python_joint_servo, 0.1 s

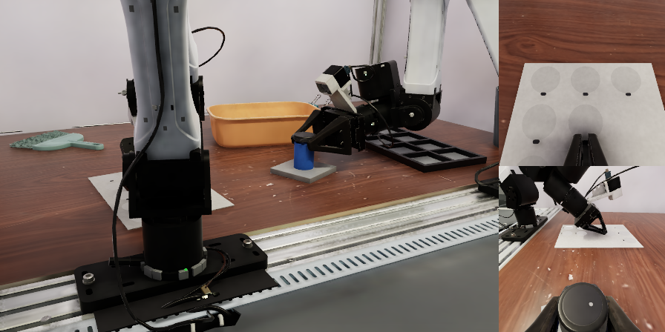R joints 31 118 27 76 -62 -13, 220 3 58, -7 98 -16, 100 7 0, 39. L joints -18 66 8 13 -18 -16, 263 269 16, 74 8 -67, 11 -99 0, 6. Camera -429 419 266, 86 -41 -32, -43 -90 0
right.servo_j([0.546, 2.064, 0.469, 1.321, -1.087, -0.224])
right.gripper.move(0.039)
left.servo_j([-0.310, 1.145, 0.148, 0.229, -0.311, -0.278])
left.gripper.move(0.006)

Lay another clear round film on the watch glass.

right.servo_j([0.546, 2.064, 0.469, 1.322, -1.087, -0.224])
right.gripper.move(0.034)
left.servo_j([-0.304, 1.140, 0.155, 0.234, -0.310, -0.269])
left.gripper.move(0.001)
